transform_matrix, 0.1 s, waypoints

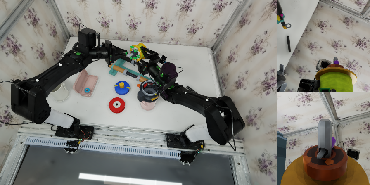R 330 -21 309, 73 67 16, -9 32 -94, 60. L 345 60 293, 40 -87 -29, 45 -8 89, 10. Camera -188 -47 839, 50 3 -87, 9 -100 2
right matrix: 0.682 -0.093 0.725 0.330 -0.667 0.325 0.670 -0.021 -0.298 -0.941 0.159 0.309; gripper: 0.060
left matrix: 0.795 0.454 0.402 0.345 0.486 -0.081 -0.870 0.060 -0.362 0.887 -0.285 0.293; gripper: 0.010

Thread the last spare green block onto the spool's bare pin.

right matrix: 0.686 -0.101 0.721 0.329 -0.664 0.319 0.676 -0.021 -0.298 -0.942 0.152 0.309; gripper: 0.052
left matrix: 0.829 0.370 0.419 0.343 0.472 -0.062 -0.879 0.058 -0.299 0.927 -0.226 0.314; gripper: 0.003
